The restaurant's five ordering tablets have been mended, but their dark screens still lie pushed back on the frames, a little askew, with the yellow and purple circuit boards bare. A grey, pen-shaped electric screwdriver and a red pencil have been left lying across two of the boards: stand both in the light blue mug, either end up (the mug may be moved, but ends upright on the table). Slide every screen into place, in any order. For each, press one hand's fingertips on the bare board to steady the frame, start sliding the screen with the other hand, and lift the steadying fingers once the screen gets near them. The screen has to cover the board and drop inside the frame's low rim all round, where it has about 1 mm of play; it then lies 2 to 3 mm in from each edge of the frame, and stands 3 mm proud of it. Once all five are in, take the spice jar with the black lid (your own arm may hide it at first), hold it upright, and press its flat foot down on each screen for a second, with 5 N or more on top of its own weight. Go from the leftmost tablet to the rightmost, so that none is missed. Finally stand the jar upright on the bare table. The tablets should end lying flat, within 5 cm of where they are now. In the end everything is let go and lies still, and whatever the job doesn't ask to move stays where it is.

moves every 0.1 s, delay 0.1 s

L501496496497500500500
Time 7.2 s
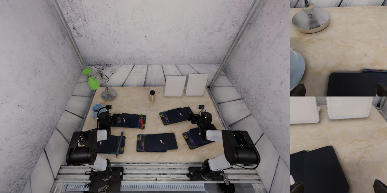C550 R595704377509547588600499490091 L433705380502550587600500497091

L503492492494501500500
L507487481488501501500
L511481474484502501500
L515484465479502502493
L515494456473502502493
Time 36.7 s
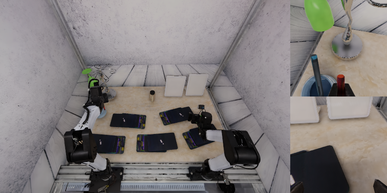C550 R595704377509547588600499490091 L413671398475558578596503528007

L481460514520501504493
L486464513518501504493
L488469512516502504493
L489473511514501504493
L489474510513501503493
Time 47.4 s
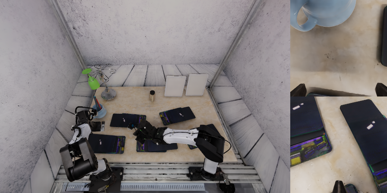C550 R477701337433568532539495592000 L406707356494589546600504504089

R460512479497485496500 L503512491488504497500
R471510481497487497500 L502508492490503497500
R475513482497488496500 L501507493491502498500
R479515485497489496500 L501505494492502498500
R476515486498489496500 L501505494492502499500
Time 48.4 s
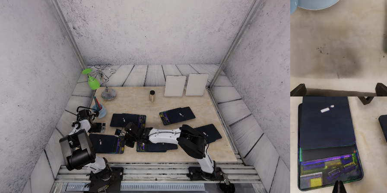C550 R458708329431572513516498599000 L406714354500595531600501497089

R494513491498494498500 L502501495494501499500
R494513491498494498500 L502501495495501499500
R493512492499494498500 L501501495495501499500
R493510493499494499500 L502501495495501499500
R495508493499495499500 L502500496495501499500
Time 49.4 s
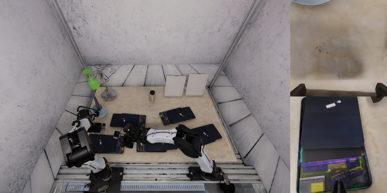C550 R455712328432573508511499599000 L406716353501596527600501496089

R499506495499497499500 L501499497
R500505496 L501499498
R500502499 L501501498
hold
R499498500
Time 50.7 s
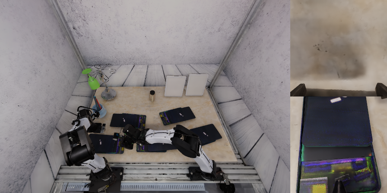C550 R455716327433574505508501600000 L406717353501597524600500496089

R502514501500501499500 L499515498
R504513500499501498500 L500511498
R507515499499501497500 L500508498
R506513499499501497500 L500505498
R506511500 L500504497
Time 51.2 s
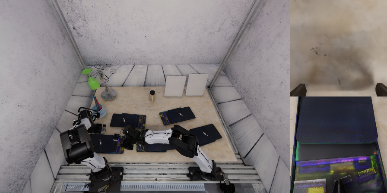C550 R455720327434575505508501600000 L406720353501597525600500495089

R506510500 L501505496
R506510500 L501505496
R506510500 L501504497
R506510500
R506510500
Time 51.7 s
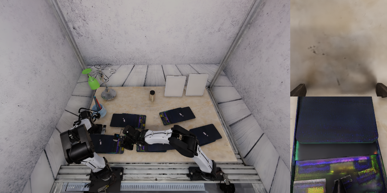C550 R455720327434575505508501600000 L406721353501597525600500495089

R506509499
R506509499 L500500496
R506509499499501497500 L500500493
R507509499499501497500 L500499490
R507509499499501496500 L501497490
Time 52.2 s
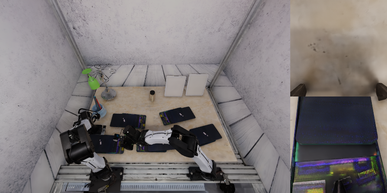C550 R454720327433574505508500600000 L406722352501597524600500496089

R507509499499501496500 L501497488
R507509499499501496500 L502497487
R507509498498501496500 L503497490
R507509498498501496500 L503497490
R507508498498501496500 L503496490
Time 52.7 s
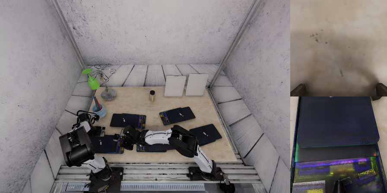C550 R454720327432573505508500600000 L405722349501597525600500496089

R506508498499500497500 L503496489
R506507498499500497500 L503496490
R505507498499500497500 L503496492
R505507498499500497500 L503496494
R505507498499500497500 L503496495
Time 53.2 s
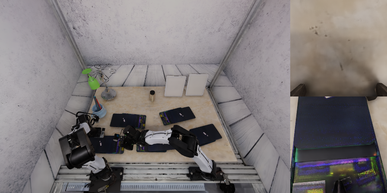C550 R454720327432573505508500600000 L405722347501597526600501496089

R505507498499500497500 L503496496
R506507499499500496500 L503496496
R506507499499500496500 L502496497
R506507498499500496500 L502498498
R505507498499500497500
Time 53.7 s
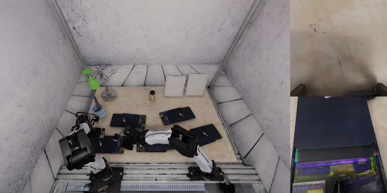C550 R454720327432573505508500600000 L405721346501597525600500495089

R505507498499500497500
R506507499499500497500
R505507498499500497500
R505507498499500496500
R505507498499500497500
R505507498499500496500 L500498504
R506507499499500496500 L500496508501500500500
R506507498499500496500 L494490512501500500472
R506507499499500497500 L487485515501500500472
R505507498499500496500 L473480517501500503460
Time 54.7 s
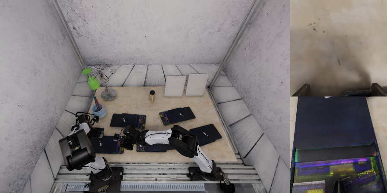C550 R454720327432573505508500600000 L405719346501597525600500495070

R506507498499500496500 L462479515500501506460
R505507498499500497500 L463483511498501506460
R506507499499500497500 L461489501496502508469
R506507499499500497500 L458495493495502509482
R505507498499500496500 L454498486494502510500
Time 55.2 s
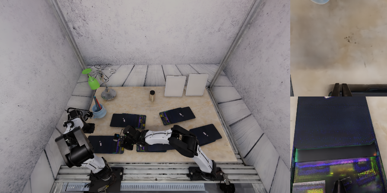C550 R454720327432573505508500600000 L393712350496597525600505496001

R505507498499500496500 L459502478494502511500
R505507498499500497500 L467505472495503512500
R505507499499500497500 L474508467495504513500
R505507498499500496500 L483509463496503513500
R505507498499500496500 L487505465498503515500
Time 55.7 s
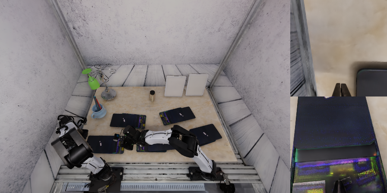C550 R454720327432573505508500600000 L383715338489598517599512495000

R505507498499500497500 L490505478500503513500
R506507499499500496500 L491506490500503511500
R506507499499500496500 L490508502501502509500
R506507498499500496500 L492510505501501507500
R505507498499500497500 L492506506502500506500
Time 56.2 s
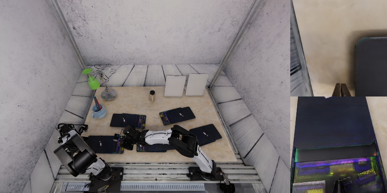C550 R454720327432573505508500600000 L384720328482597515598519492000

R505507498499500496500 L491502507502500505500
R506507499499500496500 L490499507501500505500
R505507499499500497500 L491499506501500504500
R506507499499500497500 L492499506501500504500
R505507498499500497500 L492499506501500504500
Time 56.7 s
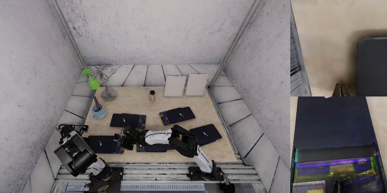C550 R454720327432573505508500600000 L384721328480597516597521493000

R505507498499500496500 L493500505500500503500
R505507498499500496500 L495501503
R505507498499500497500 L497500502
R506507499499500496500 L498498502
R505507498499500496500 L503497502
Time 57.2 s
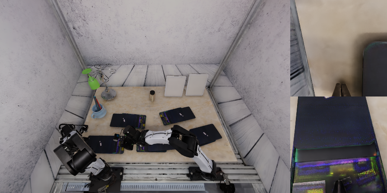C550 R454720327432573505508500600000 L382721329478596516597524492000

R505507498499500496500 L508497502
R505507498499500497500 L513497501
R506507499499500497500 L516497499501499502500
R506507499499500496500 L520498497501498503500
R505507498499500496500 L521499496501497505500
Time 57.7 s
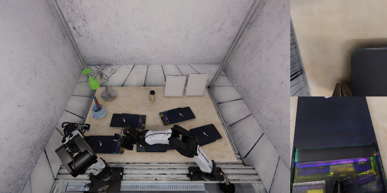C550 R454720327432573505508500600000 L386721330477596517596525490000

R505507498499500496500 L519499496501497506500
R505507498499500496500 L519499496501496507500
R499493501500500501500 L514500495501496506500
R493480504502500505500 L511500495501496506500
R487466506504500509500 L508500495501496506500
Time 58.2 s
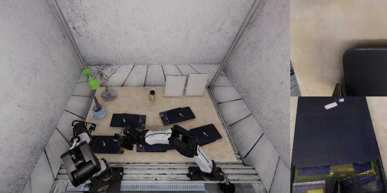C550 R454720327432573505508500600000 L393720331469593518594533489000

R486464506504500510500 L506500495501496505500
R489451506504500511500 L507500495501496506500
R492436507505500512500 L507501495501496506500
R493426507506500513500 L509501495501497507500
R488427508506499515500 L505501495501497504500
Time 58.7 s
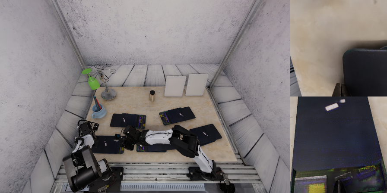C550 R457720326435576505508501600000 L397720331461590519591541489000

R481430510507499518500 L502501494501496502500
R486431510507499517500 L505501495501497505500
R491431509506499515500 L511501495501497509500
R491430510506499515500 L510500496501498509500
R484429511507499518500 L504500494501496505500
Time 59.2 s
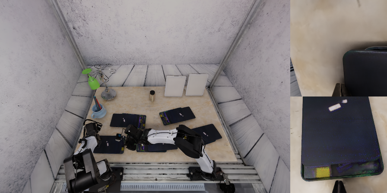C550 R461716325438578504509503600000 L400720331455587521587547488000

R485437509506499515500 L501499494501495504500
R488445507505498513500 L503500494501495504500
R488447507505498512500 L503500494501496504500
R485446508506498514500 L504500493501496503500
R482446509506498515500 L504501493500496501500
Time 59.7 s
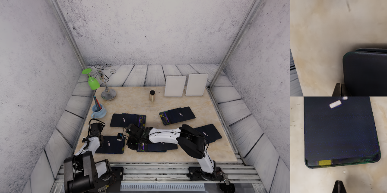C550 R465715324442582502510505599000 L402719331451584521585552490000

R480447509506498516500 L505501493500497500500
R479447510507498516500 L504502492499497500500
R477446511507498517500 L506502492
R475444511507498518500 L508502492
R474444512508498519500 L508502492
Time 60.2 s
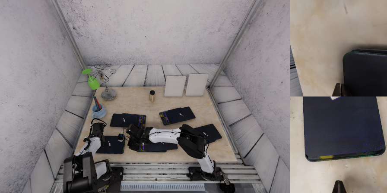C550 R467716323445584501510506599000 L404719331449584521584553491000

R473443512508498519500 L505502491
R473443512508498519500 L502502491499497499500
R473445512508498519500 L501502492
R475453510507498517500 L501502492
R480467508505498513500 L501502492
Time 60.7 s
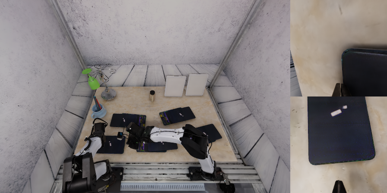C550 R465708325439580503509503600000 L405719331449584521584553491000

R487485503502499508500 L501502493
R494498501500499503500 L501502495
R498503500 L501503497
R500505500 L501503497
R501505500 L501503497
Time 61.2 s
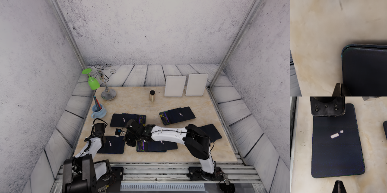C550 R460701326432573505507500600000 L405719330449584520584553492000

R501505500 L501502498
R501505500 L501502498
R501505500 L501502498
R501505500 L501502499
R501505500 L501502499
R501505500
R501505500
R501505500
R501504500
R501502500
R500501499
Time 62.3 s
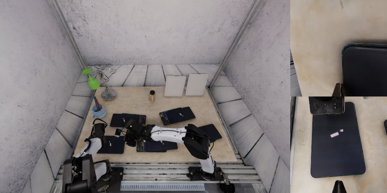C550 R460702326432573505508501600000 L405719330449584520584553493000

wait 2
R504499505 L494497500500499503500
R507498510500501500500 L487493500501497506500
R514496520500502500500 L482489500501497506500
R519494526501503499500 L480485502502497505500
R525492531 L485477507501498503500
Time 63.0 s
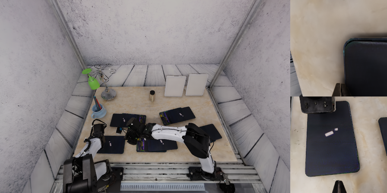C550 R462702331432573506510501600000 L404720328448584517584554492000

R527490531501502500500 L493471513501499500500
R523488523 L496469517
R523487522501500501500 L506469520500499497500
R524486522501500501500 L517471520496498493500
R522486519 L518473521496497493500
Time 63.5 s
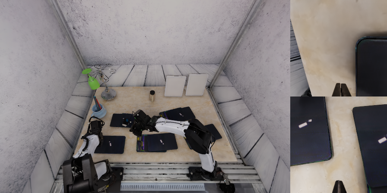C550 R471703345434574510515501599000 L403714329451586512586550490000

R523486522501500501500 L524477522495495491540
R523486522501500502500 L529482519493494490540
R520486520 L531484520492495489527
R521488523501500502500 L533486523493494489540
R521491524 L534489522492493488540
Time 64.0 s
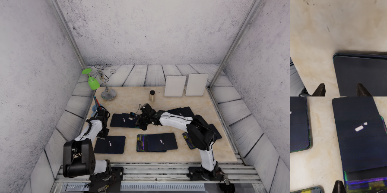C550 R480703356435575512520501598000 L415709338464593501592536484048

R518492523502499502500 L533491522493494489531
R517500523502500502500 L535494522492494488513
R516509521 L536496522492495488508
R514515519500499500500 L535497522492495488500
R510519514 L531500520493496489500
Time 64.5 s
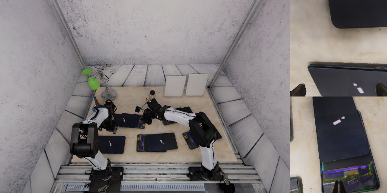C550 R489703367434574515523500597000 L428709347479597486597519484090

R506517510500499501500 L525501516494496491500
R501512506 L521501514495496493500
R499509504 L518501513496497494500
R501510502501499501500 L515499512498497495500
R502510499 L509496510500498497500
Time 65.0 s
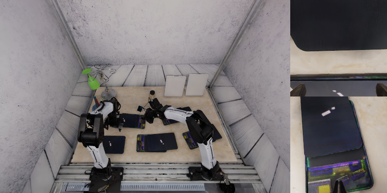C550 R492709372434574516524500597000 L437713351491597476599506486090

R502510498 L506497508500498498500
R502512497 L505499509
R503514497 L504501509499499499500
R503516496499500500500 L504503510499499499500
R503516496 L504502511500499498500
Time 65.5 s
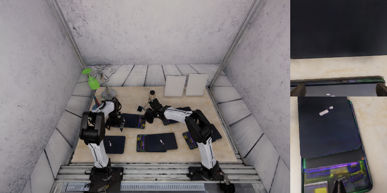C550 R491710372434573516524500597000 L439715351495596472599501487090

R503513496 L503500510
R502509497 L502497510
R502507497 L501495510
R502507497 L500495511
R503507496 L499495511
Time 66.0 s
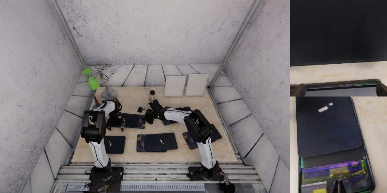C550 R492712372434573517524499597000 L441717351498595470599498488090

R503507496 L499495511503500501500
R503506496 L499496508
R501503497 L499498503
R500501498
hold
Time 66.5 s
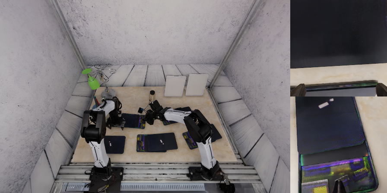C550 R492714372434573516524500597000 L441715354498596473599498488090

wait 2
R500505500 L499504500
R501510501 L499507500
R501515501 L499511501
R501517501 L499513501500501501500
R502515501499501499500 L499514502
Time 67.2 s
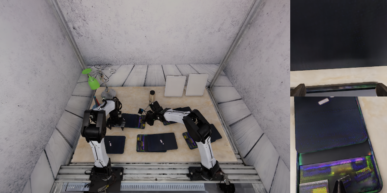C550 R493717371434574515523501597000 L441717354498596472599499488090

R503511500499501498500 L499515501
R504509499 L499512500
R505510498498501497500 L499509499
R505510498498501497500 L499506499
R506510498498501496500 L499505498
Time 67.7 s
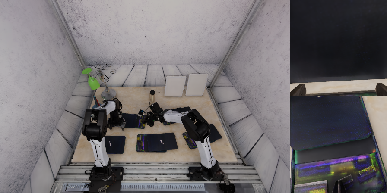C550 R493720371434573515523501597000 L441720355498596472599499488090

R506510498498501496500 L499505497
R506510498498501496500 L500504498
R506510498498501496500
R506510498498501496500
R506510498498501496500
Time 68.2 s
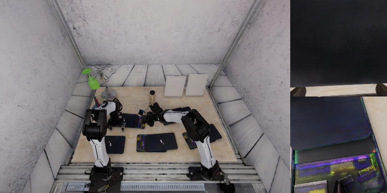C550 R493720371434573515523501597000 L440721355497596472599499488090

R506510498498501496500
R506509498498501496500 L500499502
R505509498498501496500 L501499505
R505509497498501496500 L501499508
R505509497498501497500 L501498511
R505508497498501497500 L501497513
R505508497498501497500 L501497512
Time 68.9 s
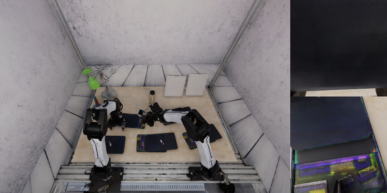C550 R493720371434574515523501597000 L441721356497596472599500488090

R504508498498501497500 L501497508
R504508498498501497500 L501497508
R504507498498501497500 L502496508
R504507498 L502496509
R504507498 L502497509
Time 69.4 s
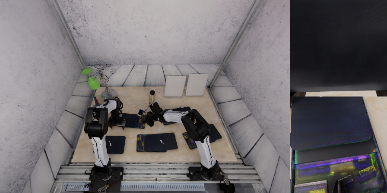C550 R493720371434574515523502597000 L441721359497596472599500488090

R504507498 L501497506
R504507498 L501497505
R504507498 L501497505
R504507498 L501497505
R504507498 L501497505
R504507498 L501497505
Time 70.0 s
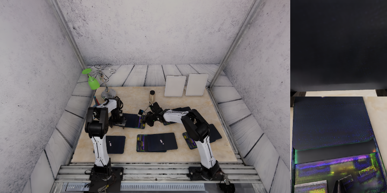C550 R493720371434574515523502597000 L441721359497596471599500487090

R504507498 L501498505
R504507498 L501499504
R504507498 L501500503
R504507498 L501500503
R504507498 L501500503
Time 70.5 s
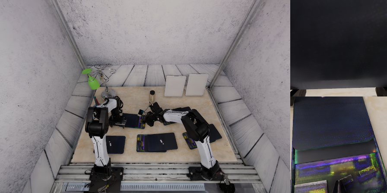C550 R493720371434574515523502597000 L441720360496596471599500487090

R504507498 L500500503
R504507498 L500501503
R504507498 L500501502
R504507498 L500501502
R504507498 L500501502
R504507498 L500501502
R504507498 L500501502
R504507498 L500499498500500500500
R504507498 L499498493499500501500
R504507498 L497496490499500501493
R504507498 L495494486498500501493
R504507498 L486486485499500501460
R504507498 L477478484501501502460
R504507498 L464471487506502507460
R504507498 L455470489511504511460
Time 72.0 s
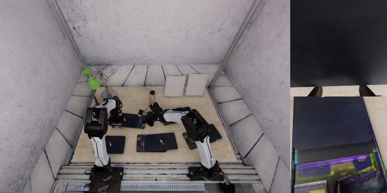C550 R493720371434574515523502597000 L438719359496596473599500487042

R504507498 L465477490508504510463
R504507498 L465483498509505511483
R504507498 L463489507511506513500
R504507498 L467492504509505511500
R504507498 L470493514511505512500
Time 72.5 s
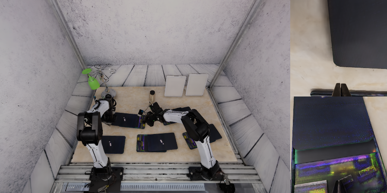C550 R493720371434574515523502597000 L426713362485598489598513485000

R504507498 L474495525514506514500
R504507498 L480497520511505512500
R504507498 L485501524512504513500
R504507498 L491504530513504513500
R504507498 L494504523510504511500
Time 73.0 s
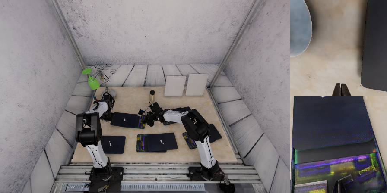C550 R493720371434574515523502597000 L419713372472596507594528483000

R504507498 L499508522509504511500
R504507498 L501509519508503511500
R504507498 L500513513506502509500
R504507498 L499515507504501507500
R504507498 L498516500501500505500
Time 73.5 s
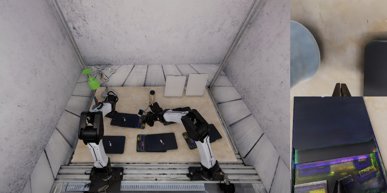C550 R493720371434574515523502597000 L421716382464591522590540483000

R504507498 L499516496499499504500
R504507498 L498513494498499503500
R504507498 L498509492498499503500
R504507498 L497505491498499502500
R504507498 L497504491498499502500
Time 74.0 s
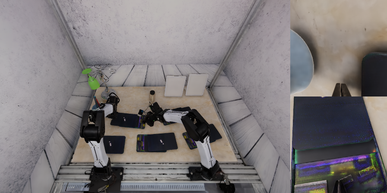C550 R493720371434574515523502597000 L422719383462589524589542484000

R504507498 L497504491497499502500
R504507498 L497504490497499502500
R504507498 L498503491497499502500
R504507498 L498502493
R504507498 L499500496
